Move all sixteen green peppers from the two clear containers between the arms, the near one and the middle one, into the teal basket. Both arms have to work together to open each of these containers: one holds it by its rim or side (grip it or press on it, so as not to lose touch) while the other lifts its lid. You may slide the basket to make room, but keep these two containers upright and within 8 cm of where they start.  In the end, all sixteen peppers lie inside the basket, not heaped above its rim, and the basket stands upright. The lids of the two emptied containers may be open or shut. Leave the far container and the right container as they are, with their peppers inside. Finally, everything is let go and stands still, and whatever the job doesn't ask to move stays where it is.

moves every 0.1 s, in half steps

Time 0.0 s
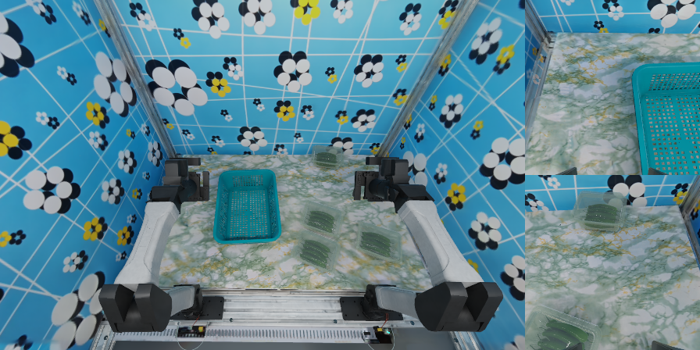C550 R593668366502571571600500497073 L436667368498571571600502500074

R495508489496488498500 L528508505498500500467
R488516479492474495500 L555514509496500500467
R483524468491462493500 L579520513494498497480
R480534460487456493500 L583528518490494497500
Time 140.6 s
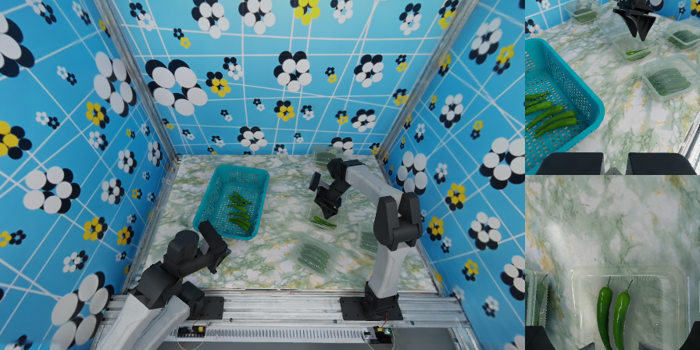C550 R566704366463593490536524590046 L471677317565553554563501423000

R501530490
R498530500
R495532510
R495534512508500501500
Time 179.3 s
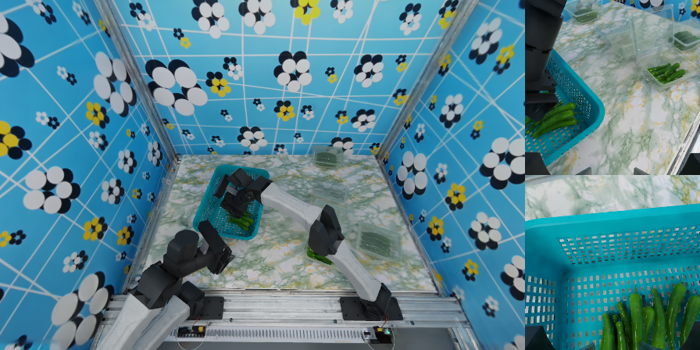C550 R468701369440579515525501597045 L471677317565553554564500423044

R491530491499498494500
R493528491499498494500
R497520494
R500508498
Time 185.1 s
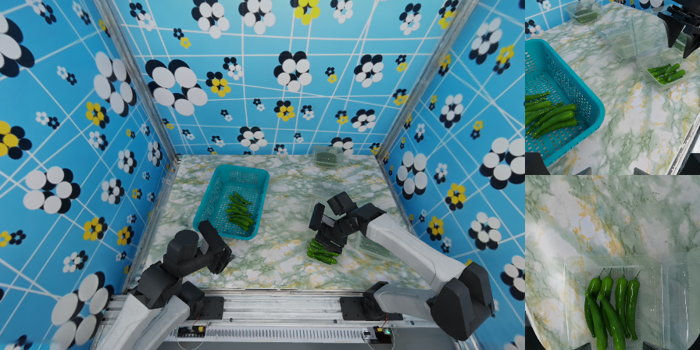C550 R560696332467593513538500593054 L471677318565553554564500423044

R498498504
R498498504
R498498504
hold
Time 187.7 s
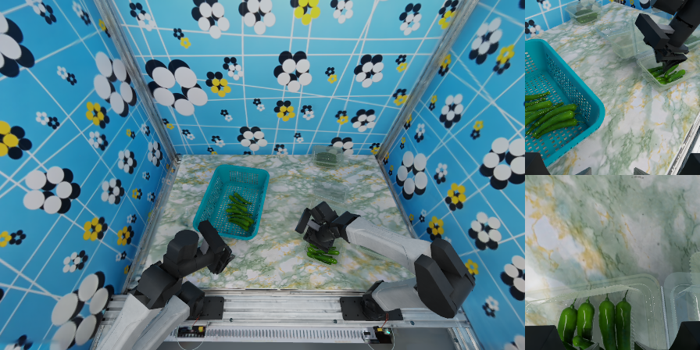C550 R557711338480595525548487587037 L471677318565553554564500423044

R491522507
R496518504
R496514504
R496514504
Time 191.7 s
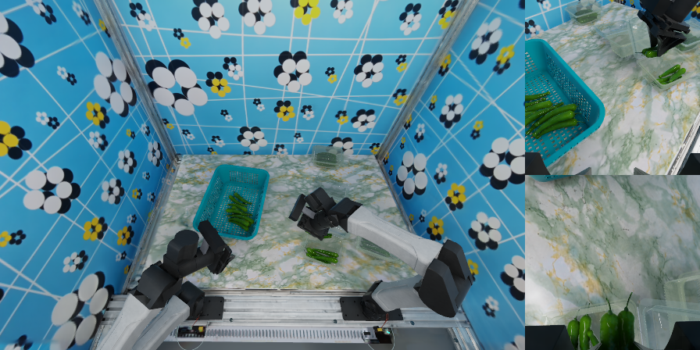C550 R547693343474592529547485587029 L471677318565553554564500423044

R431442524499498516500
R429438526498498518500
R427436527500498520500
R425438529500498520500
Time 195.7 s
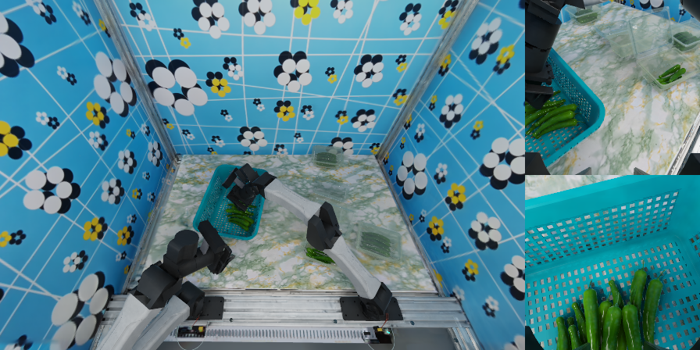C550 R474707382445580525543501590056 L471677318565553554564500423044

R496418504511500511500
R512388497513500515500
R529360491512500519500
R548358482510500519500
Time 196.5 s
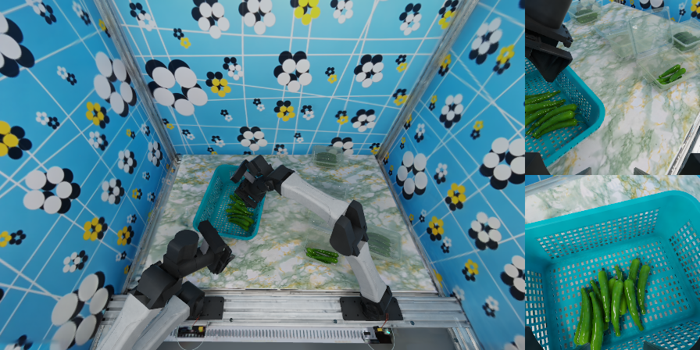C550 R487687373444579527543500590056 L471677318565553554564500423044

R573486467498500500500
R571480467502498502500
R567470468503498506500
R567466470505498507500
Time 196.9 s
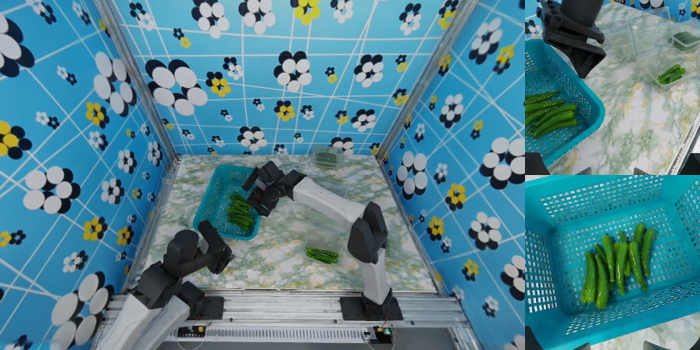C550 R499688364450583523542501591056 L471677318565553554564500423044

R565470472505500507500
R565476470504498504500
R567482466502498502500
R570486464502498502500
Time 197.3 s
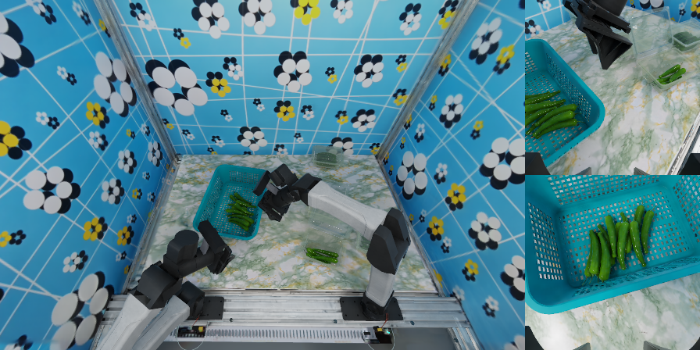C550 R510685358451584523542499591056 L471677318565553554564500423044

R576490459500500500500
R579492455498500498500
R579494453496500498500
R583500450494500495500
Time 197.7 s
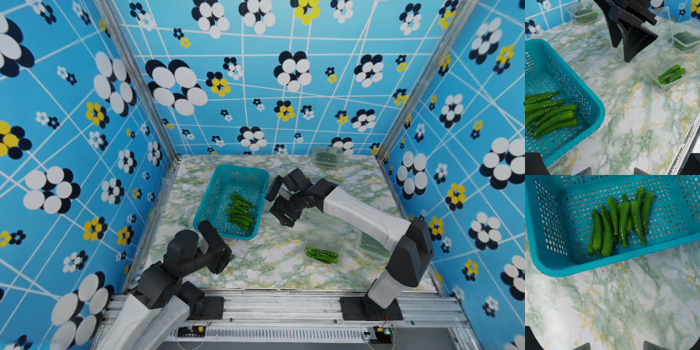C550 R520684351453585523541498591056 L471677318565553554564500423044

R585504446495500493500
R587508446493500493500
R587512448493498491500
R589520452493498491500
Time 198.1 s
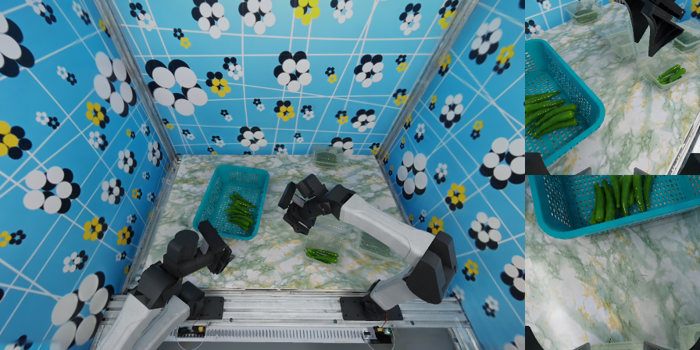C550 R532684344457588521541498591056 L471677318565553554564500423044

R589528452491498491500
R589536454491498491500
R588538456491498491500
R580540463493498493500
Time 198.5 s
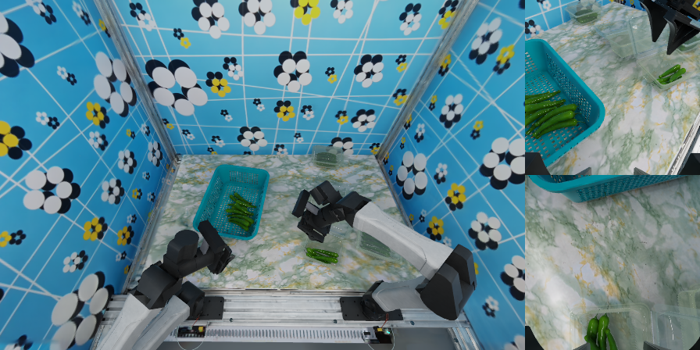C550 R546688339463591519542498591056 L471677318565553554564500423044

R567538468492498495500
R553536473494496497500
R534526479496496502500
R528522483496496502500
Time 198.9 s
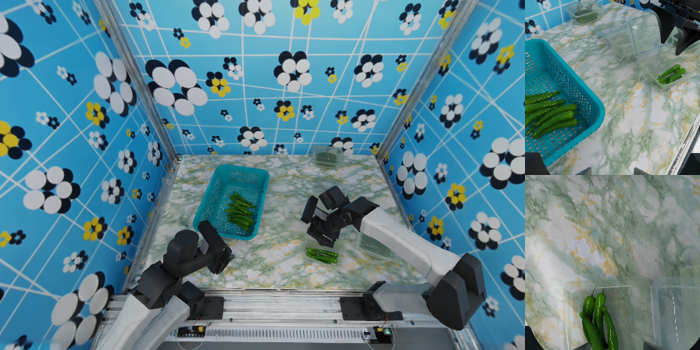C550 R554692336467593517541498591056 L471677318565553554564500423044

R524520484
R526522484
R524522482
R520520484496500504500
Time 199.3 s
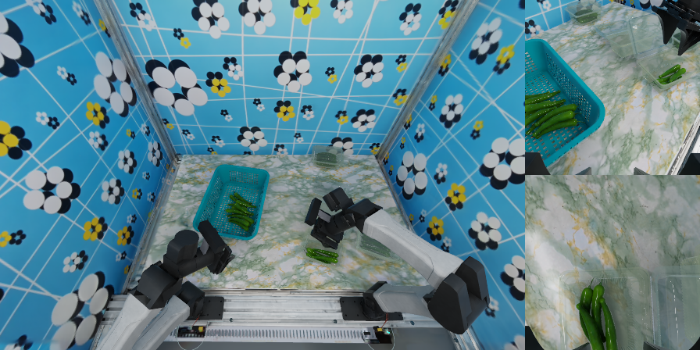C550 R557693335468593517540498591056 L471677318565553554564500423044

R517518486
R517518486
R518518484496500504500
R511516485
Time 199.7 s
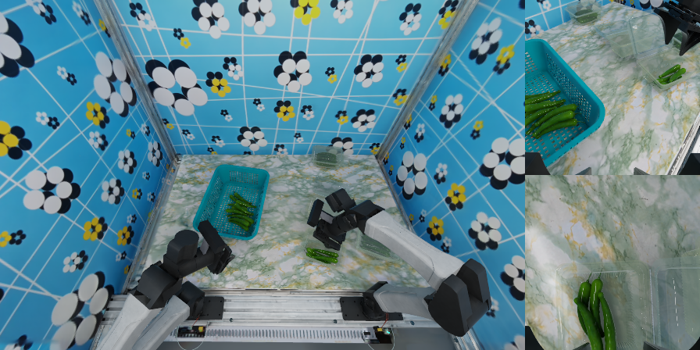C550 R560695335468593516540498592056 L471677318565553554564500423044

R507514487
R505512486495500506500
R505512486495500506500
R503510486495502506500
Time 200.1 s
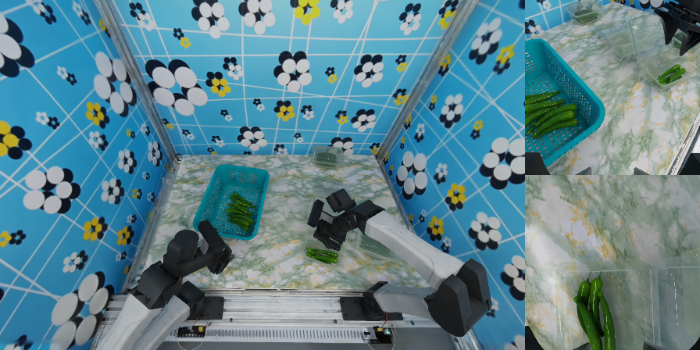C550 R560695334468593516540498592056 L471677318565553554564500423044

R503510486495502506500
R501508490
R498504496
hold
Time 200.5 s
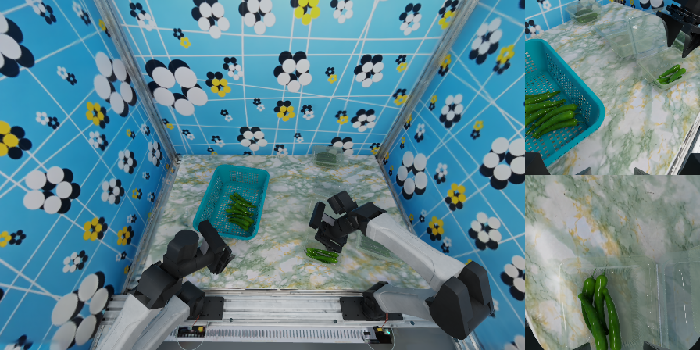C550 R561696333467593514540501592056 L471677318565553554564500423044

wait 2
R500500504
R500500504
R500500504
R499500506
R499500506
R498498504
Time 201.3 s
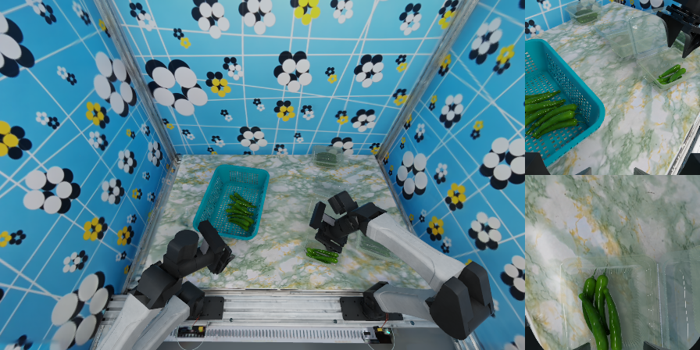C550 R561696333466593514540501591056 L471677318565553554564500423044

R498500504
hold
hold
hold
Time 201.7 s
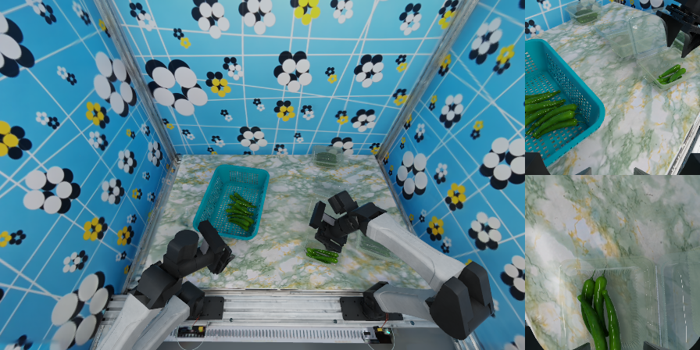C550 R560696333466593515540501591056 L471677318565553554564500423044

hold
hold
R509502487490490499510
R516506475478482498510
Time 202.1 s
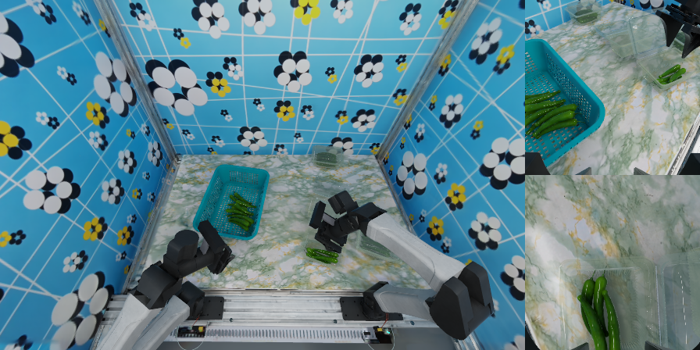C550 R560696333466593515540500592059 L471677318565553554564500423044

R523508466468474497506
R526510454458468496500
R515514465468472497495
R506520476480480500492
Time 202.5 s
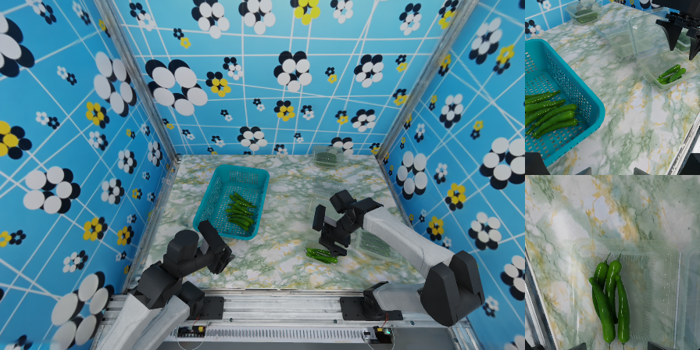C550 R564700329466594497530513594061 L471677318565553554564500423044

R501512484488488501493
R501510488490492501500
R503510488490494499500
R503510488490496499500
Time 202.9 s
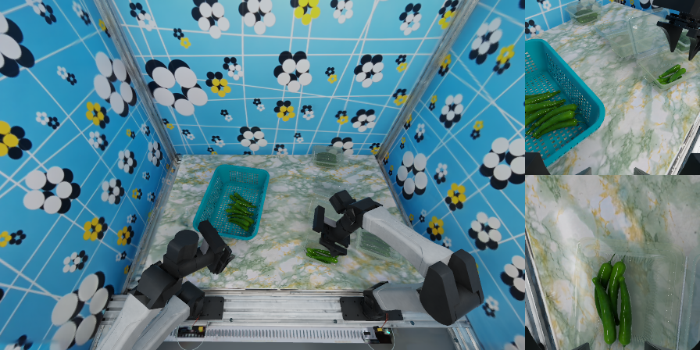C550 R563700329466594496527514595058 L471677318565553554564500423044

R503510488490498499500
R503508488490498499500
R505526488492498497500
R505540490494498497500
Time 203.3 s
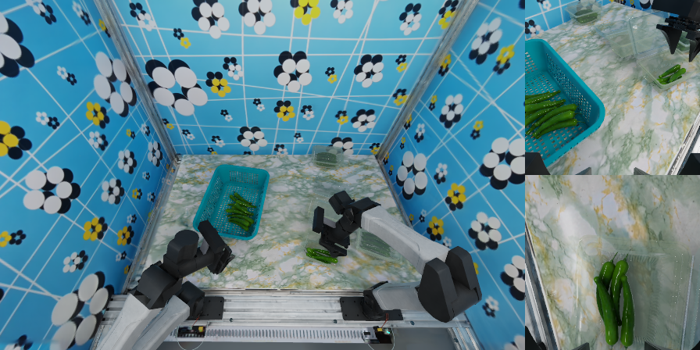C550 R564701328466594493526516595058 L471677318565553554564500423044

R503552494
R497550510
R492534521508500503500
R490528525510500505500
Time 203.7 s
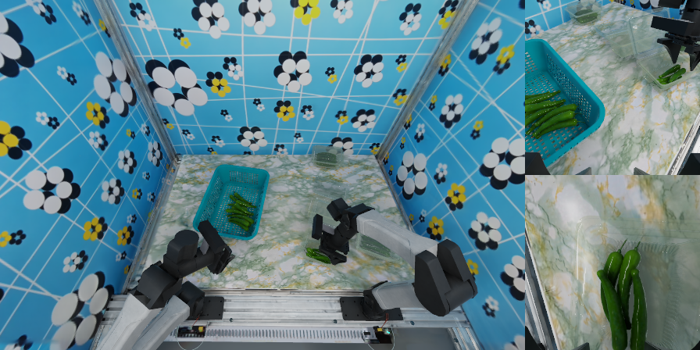C550 R565710325468594487526522594058 L471677318565553554564500423044

R489524527512500505500
R492524521510500505500
R492516519508500503500
R492514521508500503500
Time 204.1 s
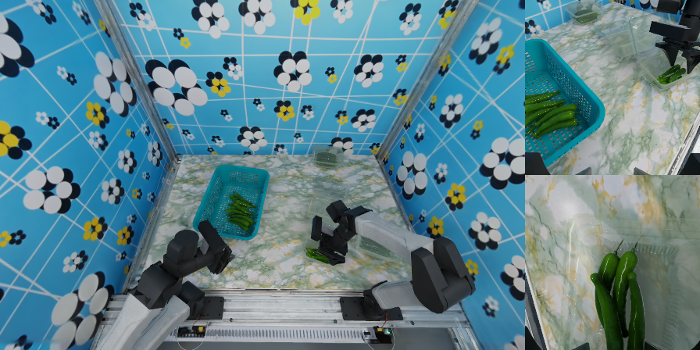C550 R565713325468594488526521594058 L471677318565553554564500423044

R492514521508500503500
R492516517508500503500
R493516515508500503500
R493516515508500503500
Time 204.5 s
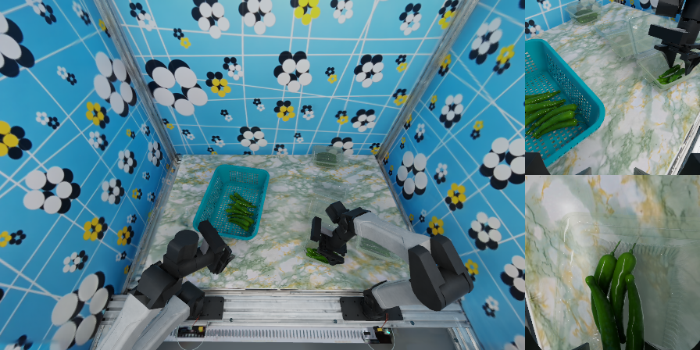C550 R565716325467594489526520594058 L471677318565553554564500423044

R492512517508500503500
R492506517506500503500
R492502517506500503495
R493502515506500503495
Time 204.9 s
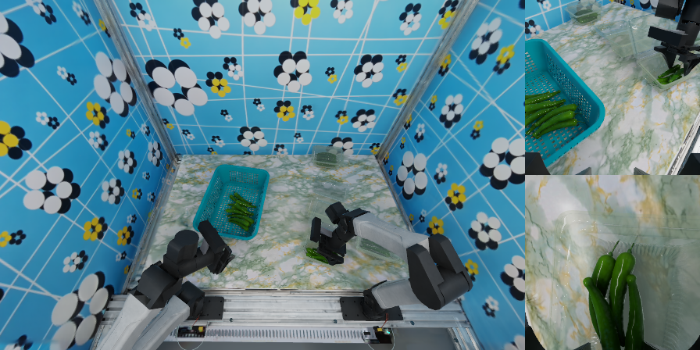C550 R565717326467594489526520594055 L471677318565553554564500423044

R493502515506500503490
R493500515508500503490
R495500512506500503490
R497500508504500500490
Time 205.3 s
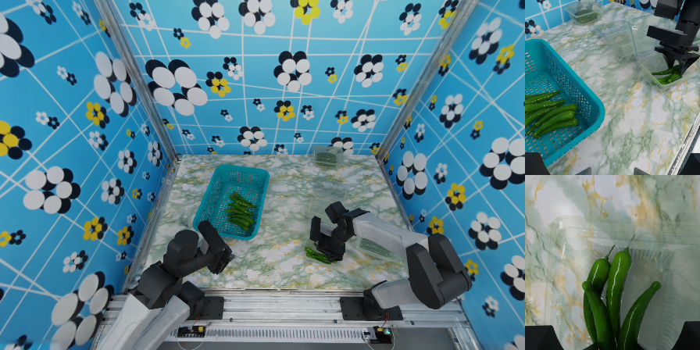C550 R564717327466594491526518595036 L471677318565553554564500423044

R498500504502500500490
R500498502500500500490
R500498500500500500490
R500498500500500500495
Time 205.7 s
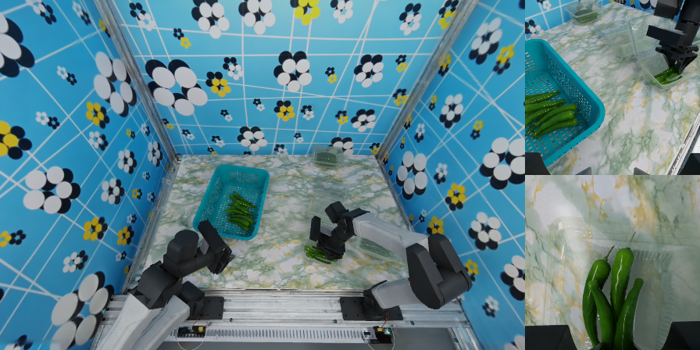C550 R564717327466594491526518595027 L471677318565553554564500423044

R500498502500500500490
R500498500500500500495
R500498500500500500495
R500500500500500500495
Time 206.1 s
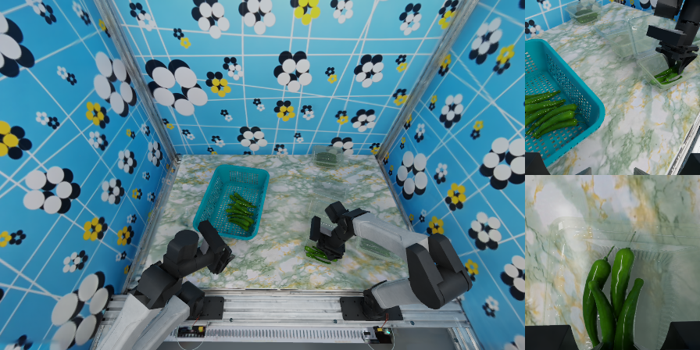C550 R564717327466594491526518595026 L471677318565553554564500423044

R500498502500500500505
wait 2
R500486502
R498474502
R498462502
R496452502
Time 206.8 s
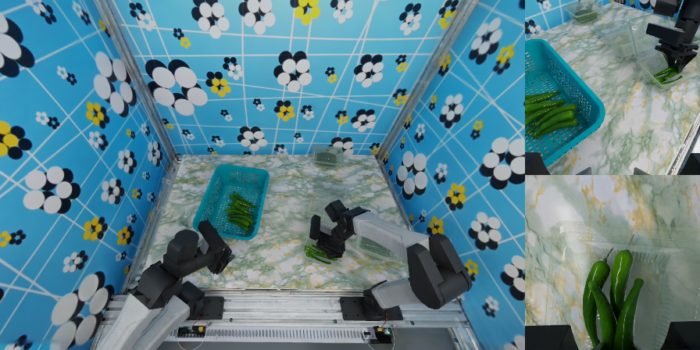C550 R564715328466594491526518595026 L471677318565553554564500423044

R498460498
R501470492
R501478488
R501480490
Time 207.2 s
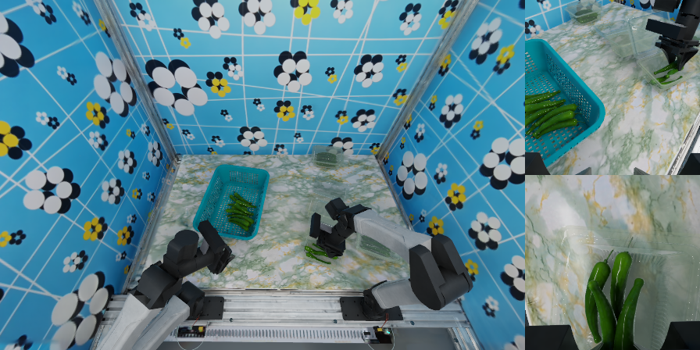C550 R564713328466594491526518595026 L471677318565553554564500423044

R501480494
R500480496
R498484498
R498490500
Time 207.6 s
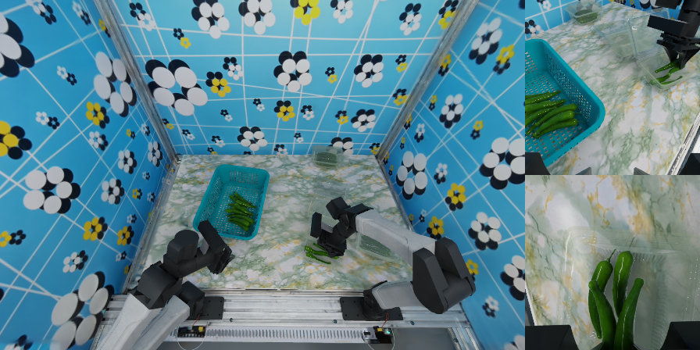C550 R564711328466594492526518595026 L471677318565553554564500423044

hold
hold
hold
hold
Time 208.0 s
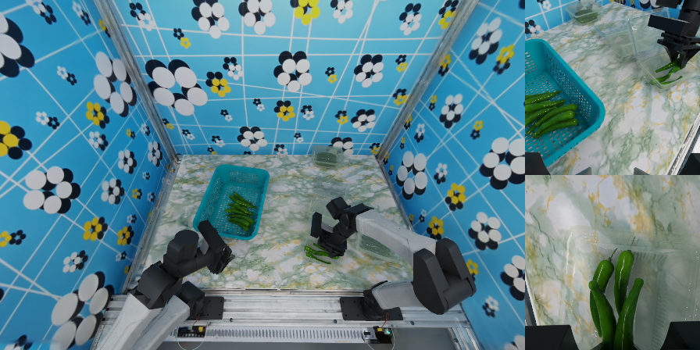C550 R564711328466594491526518595026 L471677318565553554564500423044

hold
R498468504
R495438506
R485416511
R479414510502502502500
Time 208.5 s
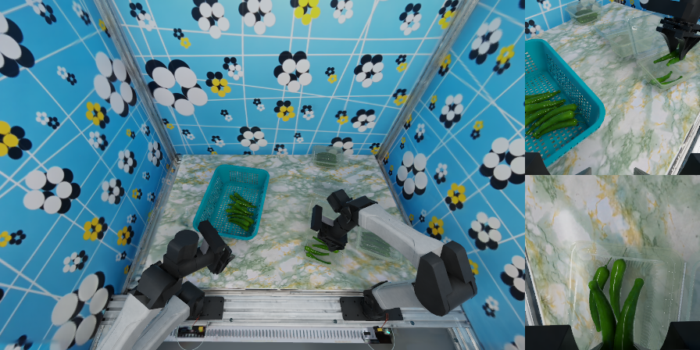C550 R562701332465593495525515596026 L471677318565553554564500423044

R465434509500506504500
R455452512497508506500
R442466519499510508500
R433476528499510508500
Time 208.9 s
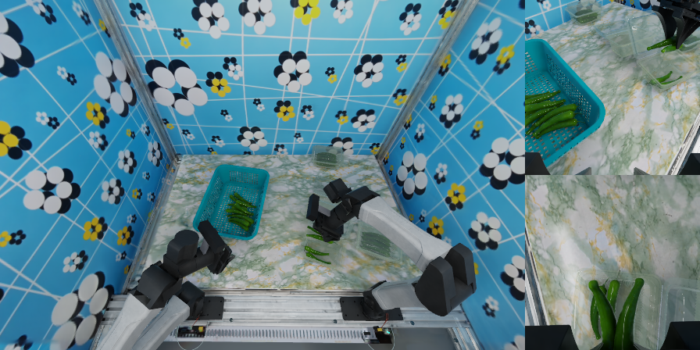C550 R554690336461592500527511596026 L471677318565553554564500423044

R429484533499512510500
R426486543501512510500
R423484551505512513500
R418482559507512515500
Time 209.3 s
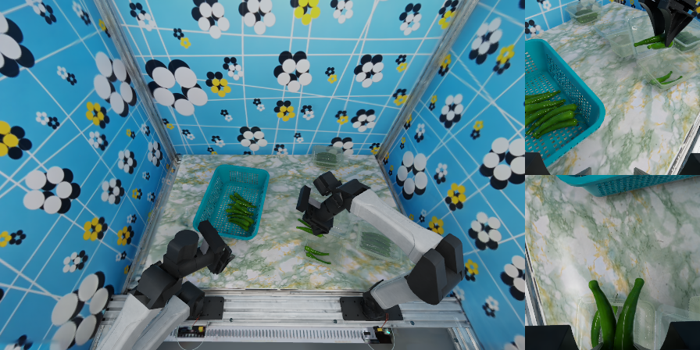C550 R545685341457590503530511595026 L471677318565553554564500423044

R416484560509512515500
R414488560509512515500
R412492560511512515500
R412494564511512515500
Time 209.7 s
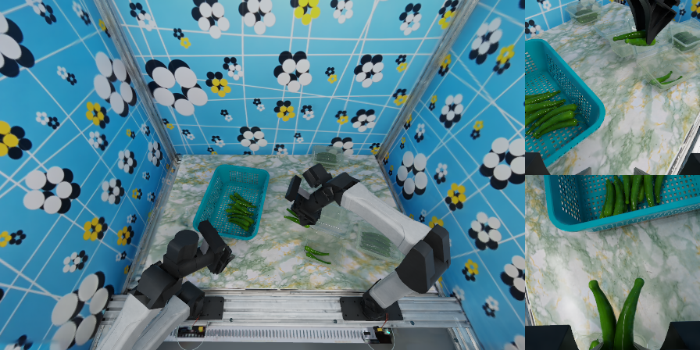C550 R535682347452587508533510594026 L471677318565553554564500423044

R413498566511512515500
R413500570513514515500
R413504572513514513500
R413506572513514513500
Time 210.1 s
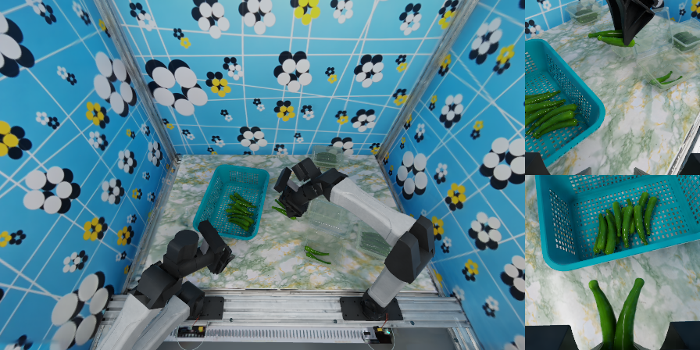C550 R521679356445582515537508592026 L471677318565553554564500423044

R413508574513514513500
R415510574515514513500
R415510574515514511500
R413510574515514511500
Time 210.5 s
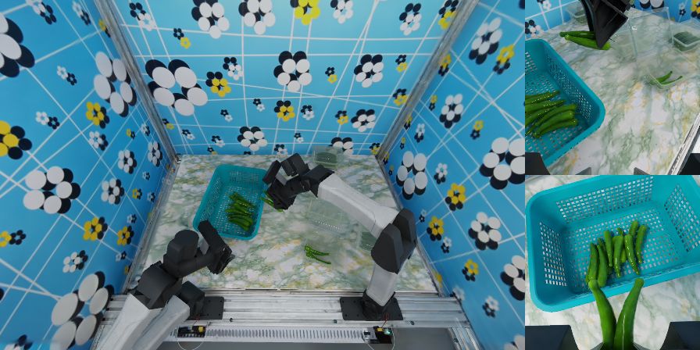C550 R511678363441578520541507591026 L471677318565553554564500423044

R413510576515514513500
R415512574515514513500
R415512574513514513500
R415512574513514511500
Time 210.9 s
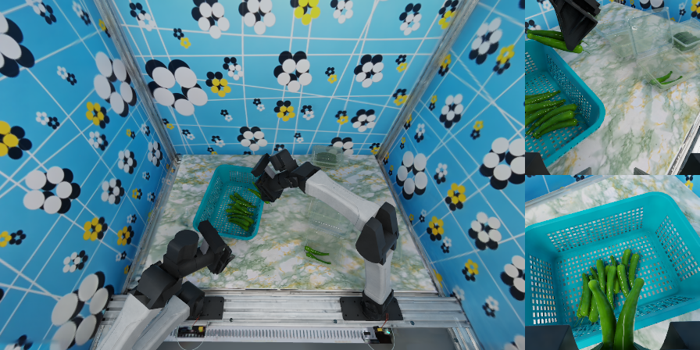C550 R498677373437572528544504590026 L471677318565553554564500423044

R413514572513514511500
R415516568513514511500
R415520566513514511500
R417522569513516513500
